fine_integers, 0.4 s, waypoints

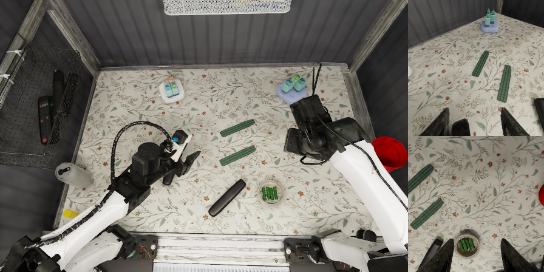R 283 -243 191, 33 -9 -94, -26 -97 0, 55. L 292 93 159, 66 -61 -44, -69 -72 -4, 57. Camera -1 -3 868, 42 7 -90, 2 -100 -6
28321,-24263,19125,30229,-4035,5332,5485,29164,9329,15853,22151,-9146,14033,5734

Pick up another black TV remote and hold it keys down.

28323,-24265,19143,30223,-4058,5311,5552,23516,2712,9527,21577,-9124,13916,5792
